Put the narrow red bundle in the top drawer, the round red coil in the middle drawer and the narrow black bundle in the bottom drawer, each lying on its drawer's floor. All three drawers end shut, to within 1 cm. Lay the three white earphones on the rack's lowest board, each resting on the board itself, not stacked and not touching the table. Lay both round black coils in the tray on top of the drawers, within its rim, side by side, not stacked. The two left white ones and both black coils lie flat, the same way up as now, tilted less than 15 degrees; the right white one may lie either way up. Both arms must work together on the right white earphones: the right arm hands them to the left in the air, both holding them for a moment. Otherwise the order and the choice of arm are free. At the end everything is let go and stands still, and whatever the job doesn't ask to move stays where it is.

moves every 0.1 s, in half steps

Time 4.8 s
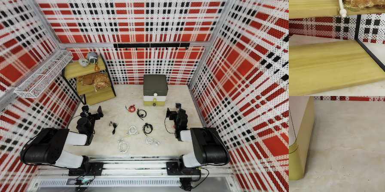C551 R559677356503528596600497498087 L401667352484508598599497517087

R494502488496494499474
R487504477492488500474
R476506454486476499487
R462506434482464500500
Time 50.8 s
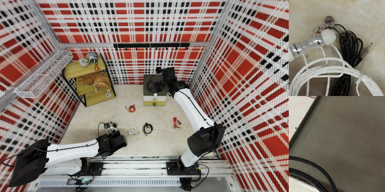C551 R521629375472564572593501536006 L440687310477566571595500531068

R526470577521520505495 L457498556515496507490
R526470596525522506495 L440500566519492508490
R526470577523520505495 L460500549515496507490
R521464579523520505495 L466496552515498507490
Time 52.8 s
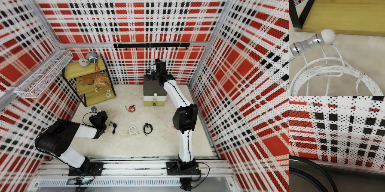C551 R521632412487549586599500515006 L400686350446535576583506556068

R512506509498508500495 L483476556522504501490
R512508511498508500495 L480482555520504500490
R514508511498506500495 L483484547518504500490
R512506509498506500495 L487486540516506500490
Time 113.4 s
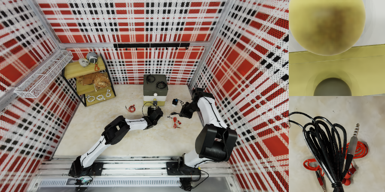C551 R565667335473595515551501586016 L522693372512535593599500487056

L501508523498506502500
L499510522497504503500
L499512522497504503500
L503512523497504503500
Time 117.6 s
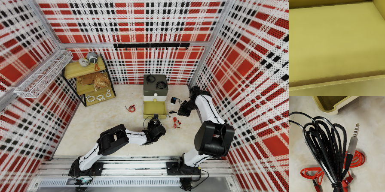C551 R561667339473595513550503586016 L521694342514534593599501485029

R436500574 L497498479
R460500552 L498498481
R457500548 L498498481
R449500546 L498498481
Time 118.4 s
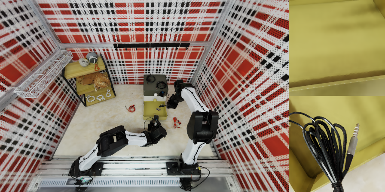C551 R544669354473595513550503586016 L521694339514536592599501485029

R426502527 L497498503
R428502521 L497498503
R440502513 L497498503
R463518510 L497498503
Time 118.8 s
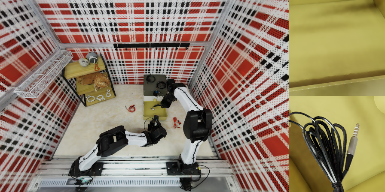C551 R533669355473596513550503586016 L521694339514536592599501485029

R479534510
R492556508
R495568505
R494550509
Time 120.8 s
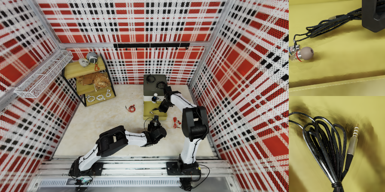C551 R532687357474595515552501586016 L521694339514536592599501485029

R493510496
R494506499
R498504500
hold
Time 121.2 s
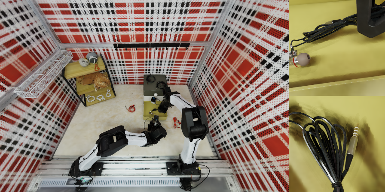C551 R531688356475596515551500586016 L521694339514536592599501485029

hold
hold
hold
R500500500498500502520
R500500500498500502520
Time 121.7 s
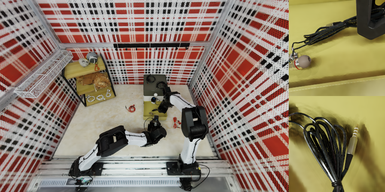C551 R531688356475596515551500586026 L521694339514536592599501485029

R500500500500500502517
R500496500
R500494500
R500494500
R500494500
R500494500
R500494500
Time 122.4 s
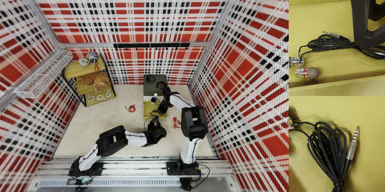C551 R531689356474596514551501586034 L521694339514536592599501485029

R498494500
R498494500
R500496500
R500496500
R500496500
R500496500
R502496500
R500496500
R500496500
hold
R500476500
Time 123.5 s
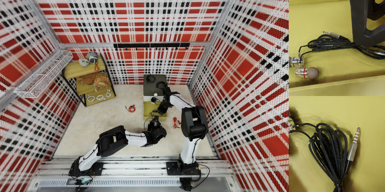C551 R531688356474596514551501586034 L521694339514536592599501485029

R500458500
R500430502
R501408506
R501414504
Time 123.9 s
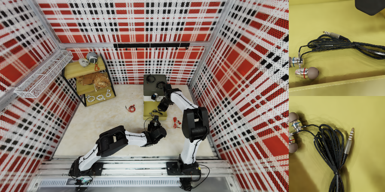C551 R531679357474595515551500586034 L521694339514536592599501485029

R523438479500514502521
R545462455499526506521
R563494440500536508511
R570514444504542509500
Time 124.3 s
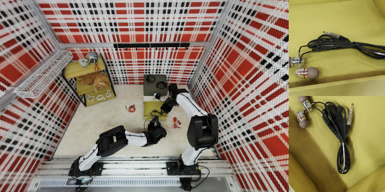C551 R538673349473595519560501580055 L521694339514536592599501485029

R550522468506536508500
R546524479510536508500
R549524484514538509500
R547520484512534509500
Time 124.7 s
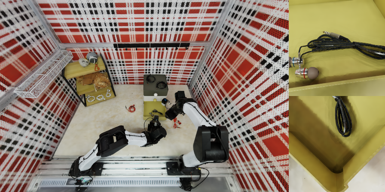C551 R547677340474593525574502568055 L521694339514536592599501485029

R553518485515536507500
R553518485517536508500
R547520484513532507500
R551520481515534505500
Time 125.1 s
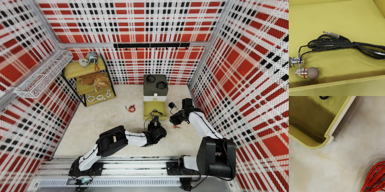C551 R555681333477591534584502554055 L521694339514536592599502485029

R555520482517536506500
R551520483515532505500
R553518483516532504500
R555518484516534504500
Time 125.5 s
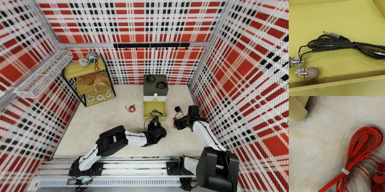C551 R563685327482589542592501538055 L521694339514536592599502485029

R549518482514530503500
R541512489512526503500
R523504505510514500500
R514500511508508500500
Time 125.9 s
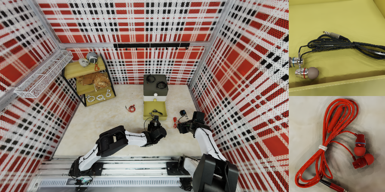C551 R569687323486587548596501527055 L521694339514536592599502485029

R507498514506504501500 L500500518
R506500512 L500500535
R506500510 L502498564
R506502510 L503500587
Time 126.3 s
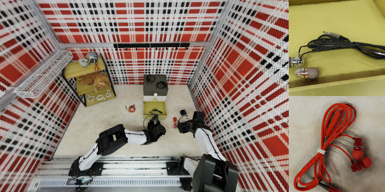C551 R569687324486586549596500526055 L521694344514537592599502484029

R506502508 L506502600
R503504505 L506504602
R502506502 L505504597
R500506500 L504504591
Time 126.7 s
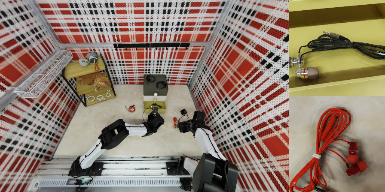C551 R569687325487585550597500525055 L521694359514537592599502484029

L503504568
L503504558
L503504550
L503504550
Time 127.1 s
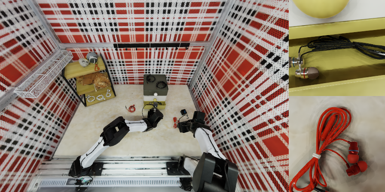C551 R569687325486585550597501525055 L521694367514537592599502484029

L502504546
L503504540
L502506527
L503506525
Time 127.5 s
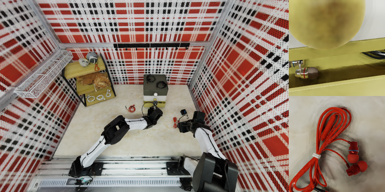C551 R569687325486585550597501525055 L522694371514537592599502484029

L503504525
L504504530
L503504531
L502504527
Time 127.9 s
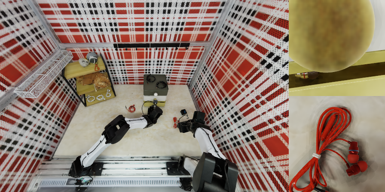C551 R569687325486586550597501525055 L522694374514537592599502485029

L501506521
L503506515
L503506513
L501506513
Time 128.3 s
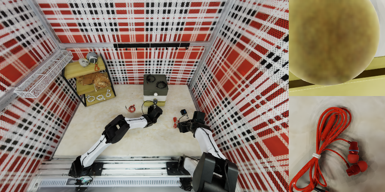C551 R569687325486586550597501525055 L522694375514537592599502485029

L501504513
L502504511
L503502507
L501500504
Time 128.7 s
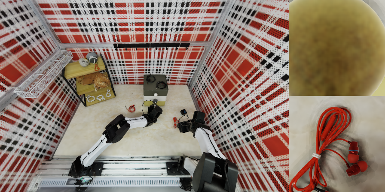C551 R569687325486586550597501525055 L522694376514537592599502485029

hold
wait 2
L502502500500500498536
L502500500500500498536
L500502500499500496530
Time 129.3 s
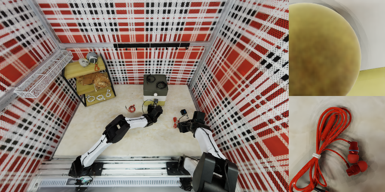C551 R569687325486586550597501525055 L523693376514536592598504483063

L496508501497498495500
L494508501497496493500
L494508501497496493500
L494508501497498495500
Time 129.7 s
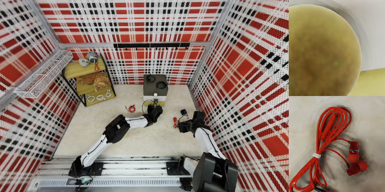C551 R569687325486586550597501525055 L523693376514536592599503484064

L494508501
L494510501
L494510501
L494510501
